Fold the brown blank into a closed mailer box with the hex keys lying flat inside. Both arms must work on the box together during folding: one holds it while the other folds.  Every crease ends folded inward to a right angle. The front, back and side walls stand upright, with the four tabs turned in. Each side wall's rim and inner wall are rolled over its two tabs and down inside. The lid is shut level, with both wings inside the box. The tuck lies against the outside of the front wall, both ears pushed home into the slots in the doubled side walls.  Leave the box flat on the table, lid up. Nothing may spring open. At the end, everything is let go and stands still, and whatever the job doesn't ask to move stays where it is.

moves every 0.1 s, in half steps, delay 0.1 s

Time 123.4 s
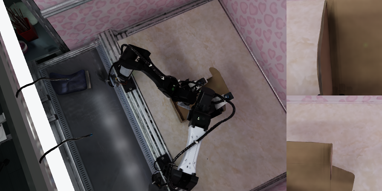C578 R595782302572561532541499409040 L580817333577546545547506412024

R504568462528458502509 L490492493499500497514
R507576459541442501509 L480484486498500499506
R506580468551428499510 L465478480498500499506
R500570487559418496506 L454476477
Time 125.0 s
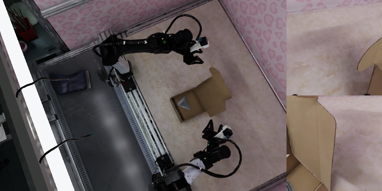C578 R597814281525530592588533465061 L579789364583549476489472405062

R496506500 L481500434484546501500
L486498448488530501500
L494496464493520501500
L497498472493514501500
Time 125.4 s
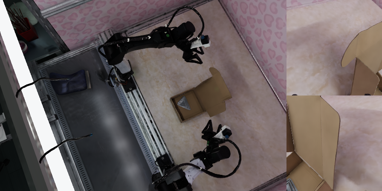C578 R596814281524530592588534466061 L577789358578548461474467409062

L502496481496510500500
L504496491497506501500
L505496498
hold
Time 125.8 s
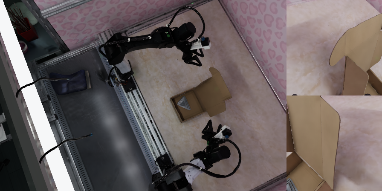C578 R596814281524530592588534466061 L577789356576548456470465411062

hold
hold
hold
R508516530504490506500 L537514486493512501500
R515532559508480512500 L573528470483528503500
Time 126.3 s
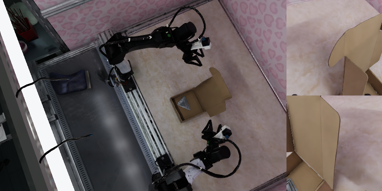C578 R597815282523530592588534467061 L577789355575548455469465412062

R520528582508482510500 L588534457486526502500
R518500592512488499500 L579530452490516498500
R515466579513496486492 L549504454497504492491
R518466563510506487492 L543482464501496489491
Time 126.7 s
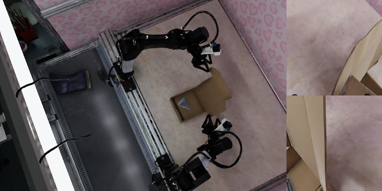C578 R597824294512532594587542475058 L589798347566548442461457419058

R513470539505514489478 L530476483504488491478
R509474524500518491482 L520482496506482496483
R506474516495524491474 L511488501511474501474
R502472510493530490483 L504484500513470501482
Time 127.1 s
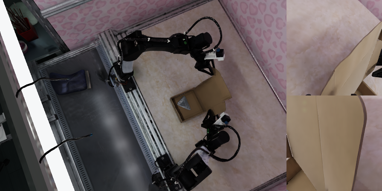C578 R597823299517532593588538470028 L592796343568549446463459417029

R498476505493530492481 L500480500513470500480
R498486499491530496489 L494478504512472499489
R507496494492524499486 L494488513509476500486
R510500492496518500492 L494498517504482502492
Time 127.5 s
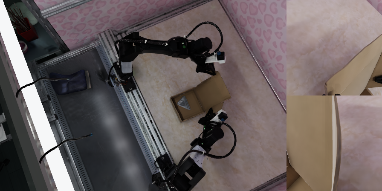C578 R595820300529534589586532460002 L593793340573552455470465411001

R510498493497512501500 L493502515501486503500
R507496494499508502500 L493500515499488502500
R507494494499508502500 L493498515500490500500
R503494497494522499500 L493498515507478503500
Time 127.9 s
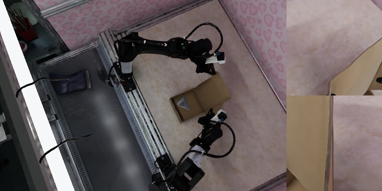C578 R595821300530536589585532459001 L593794340573553457472465411000

R503492497487534494500 L494494508514468504500
R505492498482548492500 L499494508521456507500
R508494497478552490500 L499494508523452508500
R509494500476554489500 L502498510524448509500
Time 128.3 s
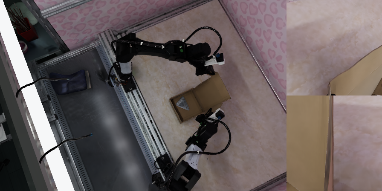C578 R594820300547542578577525441001 L592794340577558473488473405000

R511492501476554489500 L502496510524448509500
R509492500475554487500 L501494507524448509500
R511492501475554487500 L503496508524448509500
R510494502475552487500 L507500510525448512500
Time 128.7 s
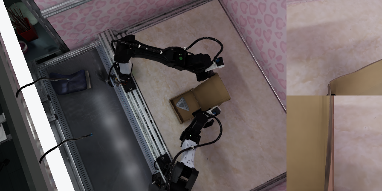C578 R594819301567546557559513420001 L591792339578563499511485402000

R505496502473550488500 L508506510525450512500
R502498501475544488500 L507510510522454510500
R499498502476538489500 L503510508520460509500
R497500501482524492500 L502510505515472507500
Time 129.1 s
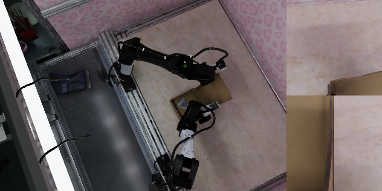C578 R594819302581548534538501408001 L592792339572565523533497406000

R498498499487516494500 L502510505510480507500
R496498500491508496500 L500508504506488505500
R497498501493504497500 L502506505507492503500
R500498504495502498500 L503506508507494503500
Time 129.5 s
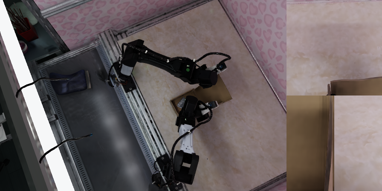C578 R594819301584547527533497406001 L592792338570566528539499408000

R500500504 L504506506507494503500
R500500504 L504506506505496502500
L500504504
hold
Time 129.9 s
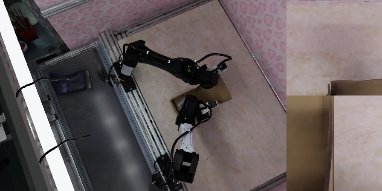C578 R594819301584547526532496405001 L592792339569565531541500409000

hold
hold
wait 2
L498504499502500505500
L501504498503498508500
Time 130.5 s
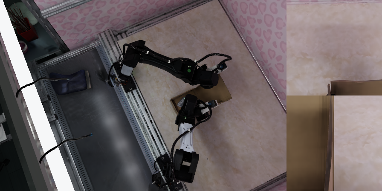C578 R594819302584547526532496405001 L592792339569565532542501409000

L501502498502496510514
L498502499501496507509
L495502498500498504521
L494500499497498501513
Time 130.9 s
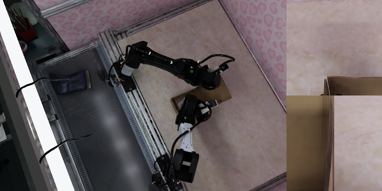C578 R594819301584547525532493405001 L592793339565568534542506410016

R499498502502500501514 L495492498496498498521
R499498502502500501507 L496486494495498498513
R499498502502500501516 L487470490495498496509
R499498502504500502510 L478456486495496496500
